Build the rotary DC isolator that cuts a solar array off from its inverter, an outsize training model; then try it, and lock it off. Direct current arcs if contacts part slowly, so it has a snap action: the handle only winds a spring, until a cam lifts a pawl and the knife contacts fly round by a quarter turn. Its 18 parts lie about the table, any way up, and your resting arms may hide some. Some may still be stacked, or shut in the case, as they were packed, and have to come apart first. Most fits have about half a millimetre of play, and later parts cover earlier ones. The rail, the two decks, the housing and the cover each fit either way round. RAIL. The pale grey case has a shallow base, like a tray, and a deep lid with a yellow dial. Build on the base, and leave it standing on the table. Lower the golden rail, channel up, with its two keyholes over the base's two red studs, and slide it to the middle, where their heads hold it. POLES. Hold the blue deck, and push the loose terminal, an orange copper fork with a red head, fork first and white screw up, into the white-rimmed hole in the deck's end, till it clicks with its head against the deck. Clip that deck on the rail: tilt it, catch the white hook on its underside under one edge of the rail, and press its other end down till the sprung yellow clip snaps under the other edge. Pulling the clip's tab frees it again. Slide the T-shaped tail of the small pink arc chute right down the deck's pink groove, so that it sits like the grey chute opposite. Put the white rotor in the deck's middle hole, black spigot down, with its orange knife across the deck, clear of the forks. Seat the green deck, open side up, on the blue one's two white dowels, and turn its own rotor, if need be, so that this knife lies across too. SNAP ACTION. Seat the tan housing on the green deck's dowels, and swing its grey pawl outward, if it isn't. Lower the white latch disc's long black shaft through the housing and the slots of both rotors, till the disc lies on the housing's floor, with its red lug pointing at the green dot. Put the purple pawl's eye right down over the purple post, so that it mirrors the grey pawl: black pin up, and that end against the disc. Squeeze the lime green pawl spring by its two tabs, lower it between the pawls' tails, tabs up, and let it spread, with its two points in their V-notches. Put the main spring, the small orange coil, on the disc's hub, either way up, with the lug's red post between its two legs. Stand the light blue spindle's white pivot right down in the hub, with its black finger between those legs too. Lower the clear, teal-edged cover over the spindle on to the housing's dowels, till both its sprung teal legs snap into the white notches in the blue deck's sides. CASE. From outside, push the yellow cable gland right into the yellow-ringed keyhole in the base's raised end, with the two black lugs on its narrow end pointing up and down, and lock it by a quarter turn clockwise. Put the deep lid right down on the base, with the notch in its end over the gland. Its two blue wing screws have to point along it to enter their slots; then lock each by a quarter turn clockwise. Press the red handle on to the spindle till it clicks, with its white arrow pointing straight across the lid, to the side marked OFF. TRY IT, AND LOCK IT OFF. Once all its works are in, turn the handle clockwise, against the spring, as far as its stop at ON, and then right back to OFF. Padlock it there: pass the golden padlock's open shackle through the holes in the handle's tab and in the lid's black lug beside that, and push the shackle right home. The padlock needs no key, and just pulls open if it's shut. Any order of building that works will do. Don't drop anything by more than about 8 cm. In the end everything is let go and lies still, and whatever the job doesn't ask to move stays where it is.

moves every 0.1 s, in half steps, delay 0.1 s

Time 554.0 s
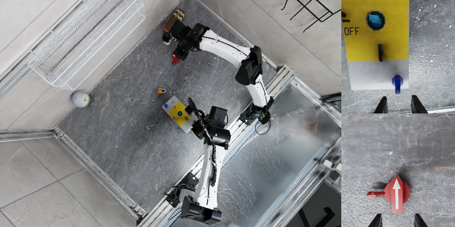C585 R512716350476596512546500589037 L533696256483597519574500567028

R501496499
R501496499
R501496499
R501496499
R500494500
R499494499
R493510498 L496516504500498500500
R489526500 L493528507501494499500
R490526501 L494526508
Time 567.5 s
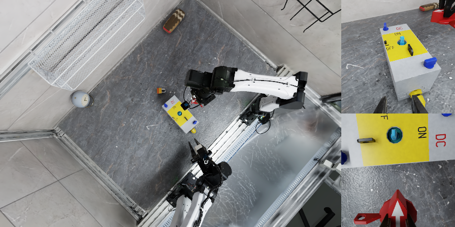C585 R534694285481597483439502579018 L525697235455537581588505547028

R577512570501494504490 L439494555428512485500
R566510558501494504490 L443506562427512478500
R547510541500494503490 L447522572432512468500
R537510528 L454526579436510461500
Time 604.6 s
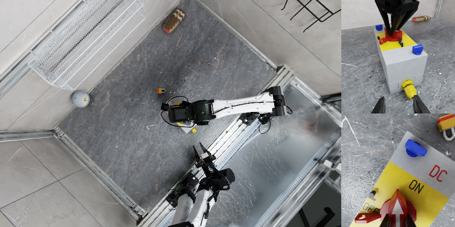C585 R512703268472596508525499597018 L534704228458520588590501543032

R501500501501500499483
R501500501501500499483
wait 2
R506500503500514497490
R510502507502528496490
R508502506502544496490
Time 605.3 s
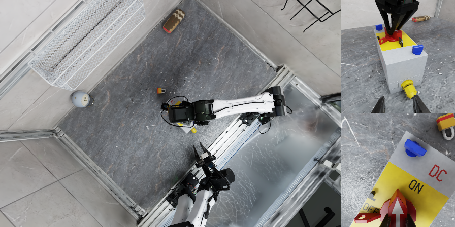C585 R512703268472596508528500596018 L534704228458520588590501543032

R508502506502552496490
R510502505502556496490
R510502505500556497490
R510502505499556496490
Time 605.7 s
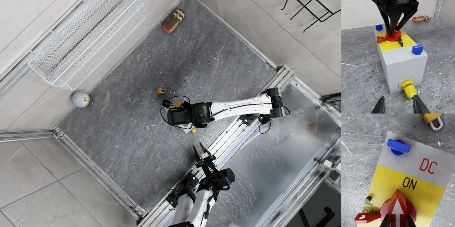C585 R512703268475596514548500588018 L534704228458520588590501543032

R510502505500554494490
R510500505502552496490
R510500505502548496490
R506500503501542499490
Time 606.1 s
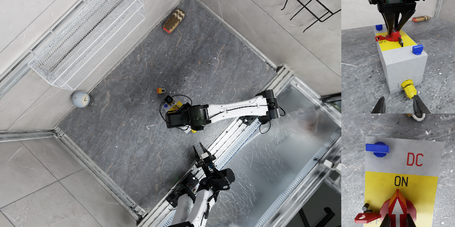C585 R512703268480596519569500573018 L534704228458520588590501543032

R503500500501536499490
R503500500501524499490
R503500500503516497490
R501500501501512499490
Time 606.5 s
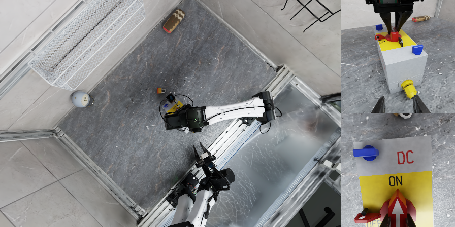C585 R512703268483596522578500563018 L534704228458520588590501543032

R501500501500512500490
R500500503500504500490
R498500504500498500490
R500500506500494500490
R501500504500488500490
R501500501500488500490
R501500501500490500490
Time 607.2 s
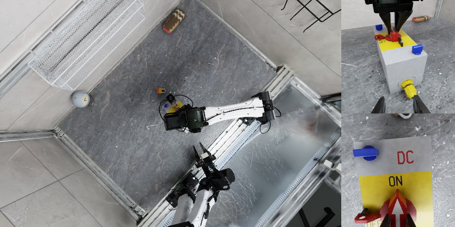C585 R512703268483596522578499563017 L534704228458520588590501543032

R501500501500490500490
R501500501500490500490
R501500501500490500490
R503500500500492500490
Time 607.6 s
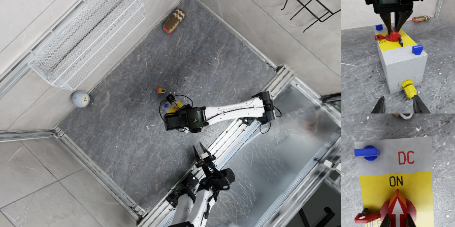C585 R512703268483596522577499564017 L534704228458520588590501543032

hold
hold
hold
hold
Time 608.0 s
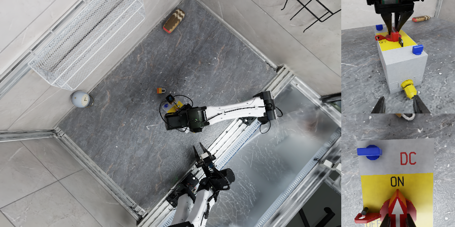C585 R512703268482596522575499566017 L534704228458520588590501543032

R503500500499500499514
R501500501500500500505
hold
R504496504501502499495
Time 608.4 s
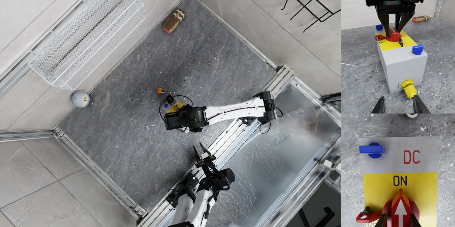C585 R512704267481596520574500567024 L534704228458520588590501543032

R503494506
R503492506
R503492503
R503492503
R501492504
R500492503
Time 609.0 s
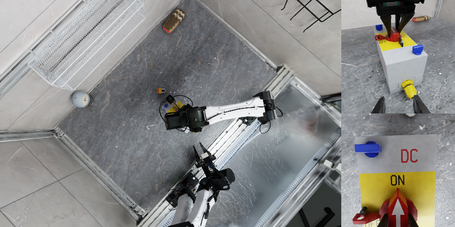C585 R513704267482596521574499567022 L534704228458520588590501543032

R497494503
R497496503
hold
hold
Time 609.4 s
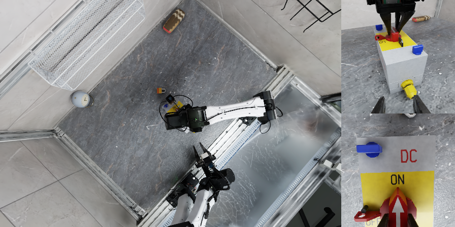C585 R513703267482596520574500567022 L534704228458520588590501543032

hold
hold
hold
R501502501501500501479
R501502501500500500479
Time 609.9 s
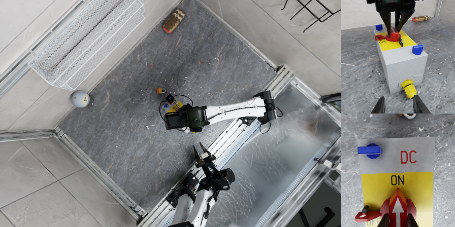C585 R512702268482596521575499567020 L534704228458520588590501543032

R500504500500500500484
R500502500500500500483
R500502500500500500483
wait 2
R494502497500484503490
R489502491500468503490
R490502493500448503490
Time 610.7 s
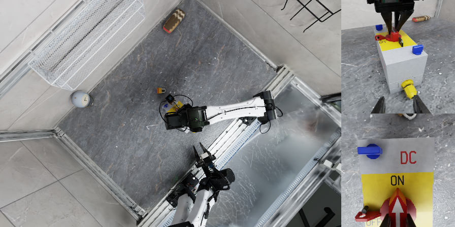C585 R512702268481596521573499568018 L534704228458520588590501543032

R492502491500432503490
R492502491499422501490
R493502490499416501490
R495502489499414501490
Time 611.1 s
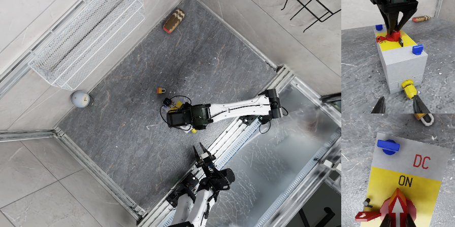C585 R512702268476596516552499586018 L534704228458520588590501543032

R496502487499412501490
R499502487499412501490
R500502486499410501490
R502504487499410501490
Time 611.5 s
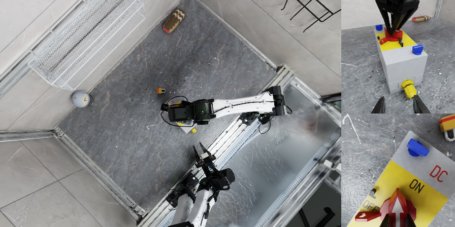C585 R512702268473596505517499599018 L534704228458520588590501543032

R505502487500410500490
R505502487500412500490
R505502490500414500490
R506502489500420500490
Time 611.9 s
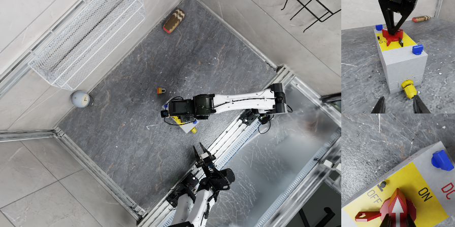C585 R513702267472596495479500598018 L534704228458520588590501543032

R505504490500426500490
R505502490499430499490
R504504493500434497490
R504502493497440497490
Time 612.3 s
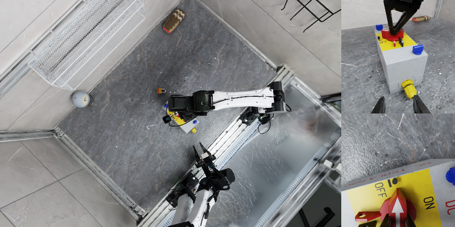C585 R513702267475596487449498586018 L534704228458520588590501543032

R504504493499444499490
R500502494499450499490
R499502496497456500490
R499502496496468498490
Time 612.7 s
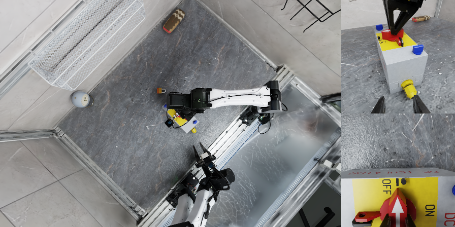C585 R513702267479596482430498572018 L534704228458520588590501543032

R499502496496480498490
R500502497497482500490
R500502497497484500490
R497502494499490501490
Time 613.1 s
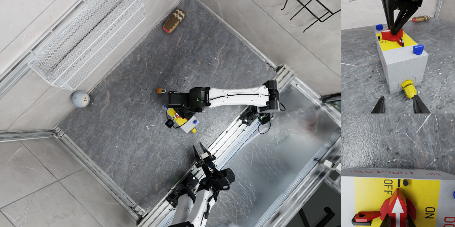C585 R513702267480596481428499569018 L534704228458520588590501543032

R496502493499498501490
R497502494499502501490
R499502493497506500490
R499502493
R499502493
R499502493
R499502493
R499502493
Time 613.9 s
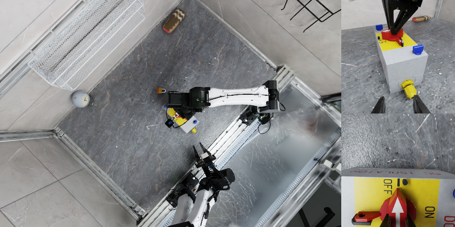C585 R513702267480596481429499570018 L534704228458520588590501543032

R499502493
R500502494
R499502496
hold
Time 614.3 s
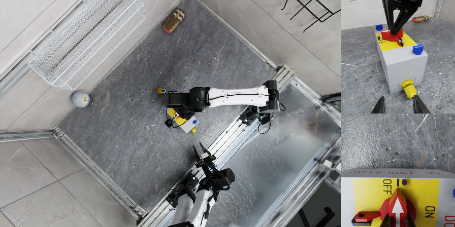C585 R513702267480596481430499571018 L534704228458520588590501543032

hold
hold
R500502497500500500524
R499502499500500500524
R500500497500500500521
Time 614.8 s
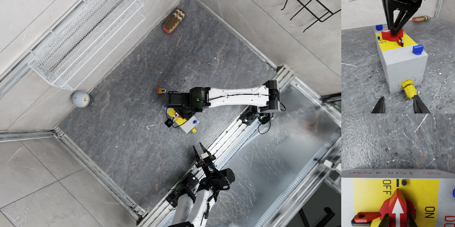C585 R512703267479596481430499571030 L534704228458520588590501543032

R503498497
R504498499
R506498497
R506498497
R506498497
R504498499
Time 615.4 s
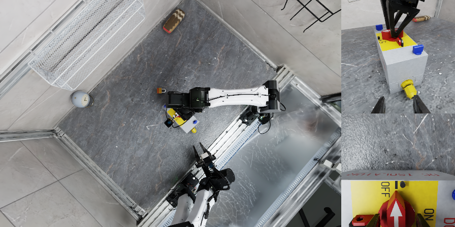C585 R512703267478596481430499571041 L534704228458520588590501543032

hold
hold
R499496501
R497496500
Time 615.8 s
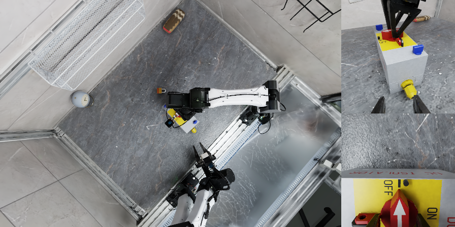C585 R513703267480596481430500571041 L534704228458520588590501543032

R496496501
R496496501
R497496500
hold
hold
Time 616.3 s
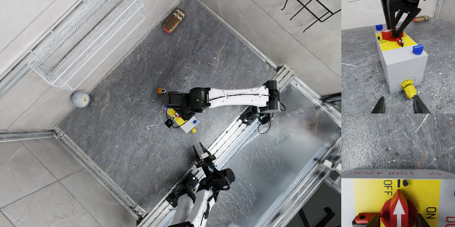C585 R513703267479596481430499571041 L534704228458520588590501543032

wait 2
R508480506500500497500
R518460510500500494500
R512446516500502497500
R508444517500504500500
R496460528500514503500
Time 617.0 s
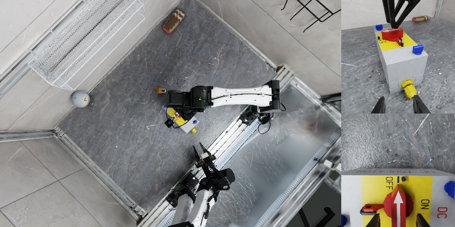C585 R513696267478596481430499571041 L534704228458520588590501543032

R485474542500522503500
R464486567498538504500
R447492586498550507500
R434506601497560508500
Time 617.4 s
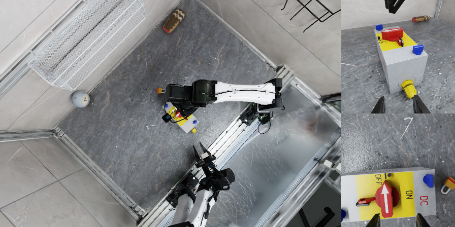C585 R509689273472594482438496578041 L534704228458520588590501543032

R428514607497564508500
R426528603498562507505
R425536598500560506505
R431558590499554501500
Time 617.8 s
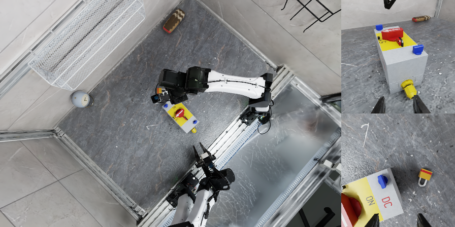C585 R499691287465593490464497593044 L534704228458520588590501543032

R434574585497550497500
R440582576497542500500
R442582569499536501500
R462582550501526501500
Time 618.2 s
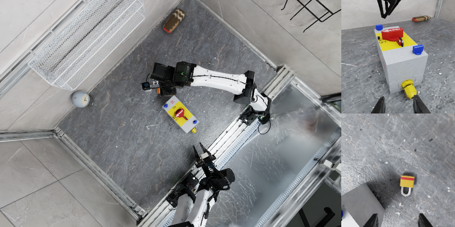C585 R490702298466594496486499599046 L534704228458520588590501543032

R474578536501518501500
R490570521501510501500
R500566517501506499500
R500548517
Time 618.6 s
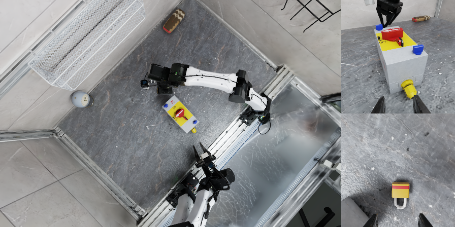C585 R488713301468595497493500600046 L534704228458520588590501543032

R494522517503504503500
R492510518504504504500
R497510517503504503500
R497512517
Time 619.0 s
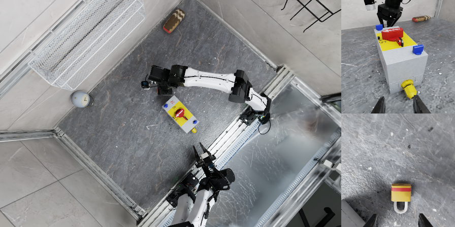C585 R487716301468595497493500600046 L534704228458520588590501543032

R500512517
R500510514
R501510510
R501506504
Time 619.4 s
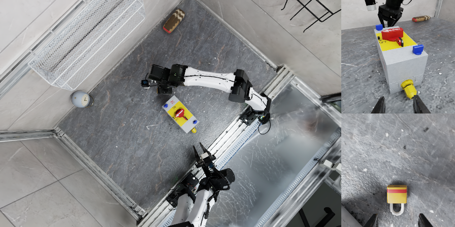C585 R487717303467595499494500600046 L534704228458520588590501543032

R500504500
hold
hold
hold
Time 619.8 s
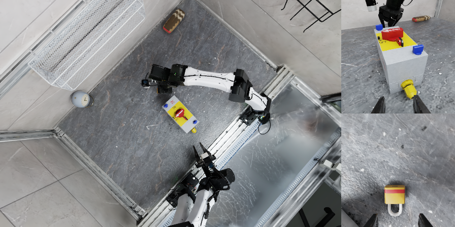C585 R487718303468595499495499600046 L534704228458520588590501543032

R496518493500500497500
R489534488500500494500
R489534488502500493500
R486538491500500494500
R485528487
R485512487501498499500
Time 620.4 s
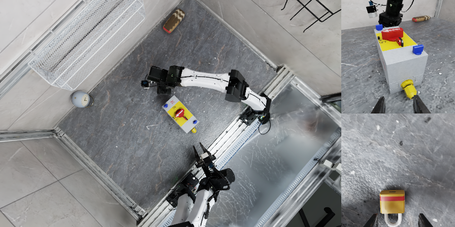C585 R487725304471596500496499600046 L534704228458520588590501543032

R483510488
R485510490
R490514490
R489516491
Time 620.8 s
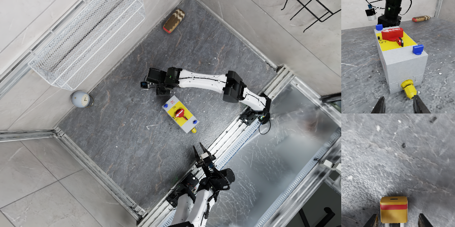C585 R486727303472596500496499600046 L534704228458520588590501543032

R488516490
R489518488
R490518487
R493516487
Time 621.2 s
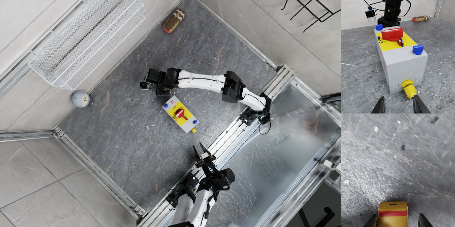C585 R484728303471596500496499600046 L534704228458520588590501543032

R497516489
R500516489
R500516489
R502514490
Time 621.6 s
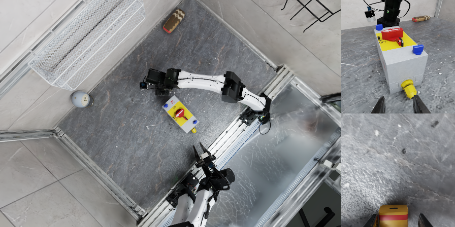C585 R484729303470595500496498600046 L534704228458520588590501543032

R502512490
R502508493
R502504496
hold
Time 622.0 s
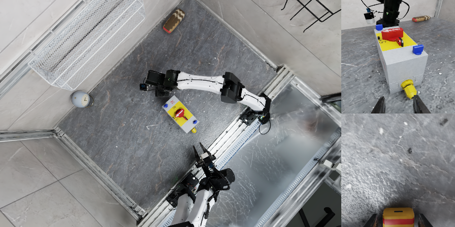C585 R484730302471596500495499600046 L534704228458520588590501543032

R501502501499500499460
R501500501499500499460
R501500501499500499469
R501500501499500499470
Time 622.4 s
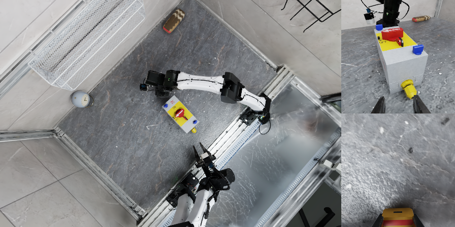C585 R484730302471596500495499600031 L534704228458520588590501543032

R501500501499500499470
hold
hold
hold
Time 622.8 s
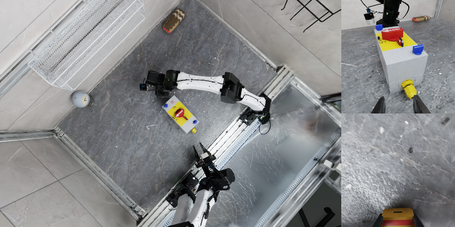C585 R484730302472596500495499600031 L534704228458520588590501543032

hold
R503476500499498501490
R504454502497498503490
R500428503497498508490
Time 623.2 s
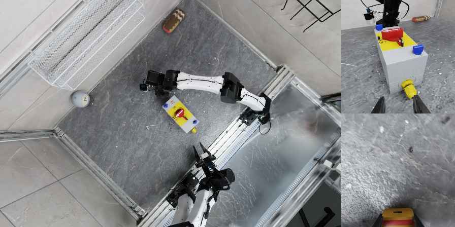C585 R484730301473596500495499600031 L534704228458520588590501543032

R491402503497498517490
R496370504498500524490
R503336503498502530490
R509310495496508534490 L497486508509494483494
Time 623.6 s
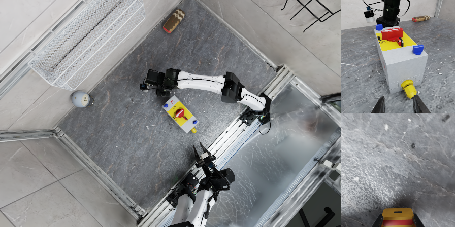C585 R485726301473596498495501600031 L534704228458520588590501543032

R516306485495512532490 L493474515519488465494
R533334468489524524490 L492450529533478441494
R548368455483534514490 L493430542543472423500
R564390434473548504490 L496418551553470408500
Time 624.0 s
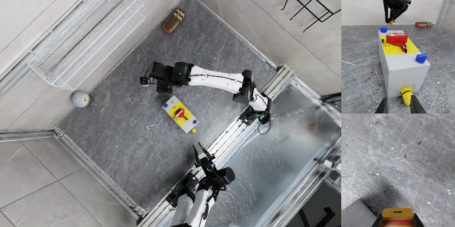C585 R487703300461592498503503600031 L532700231454518587586484549025

R567392414469556502490 L494422552558470404500
R571398403466564502490 L490442548558470407500
R575404402466568502490 L490456548558470410500
R575424410466572499490 L492472544550474422500
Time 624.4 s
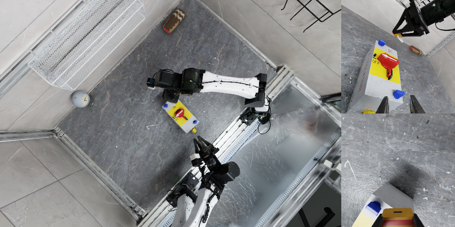C585 R497693287464593495527516595031 L531687239447516583557434549025

R574444419468574498490 L493482539544478433500
R576464423469572496490 L496486531534484449500
R576476423473570495490 L499488525525488460500
R564472431476564498490 L502492517516494474500
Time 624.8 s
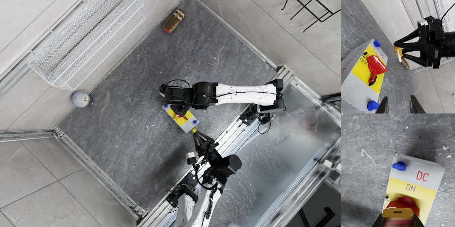C585 R509689271469595491557526578031 L529683244441516579527412538025

R551470438480558502490 L501498510507498485500
R537468457484546507490 L501504507503500492500
R528470471488536508490 L500504506
R513466488494524511490 L501504504
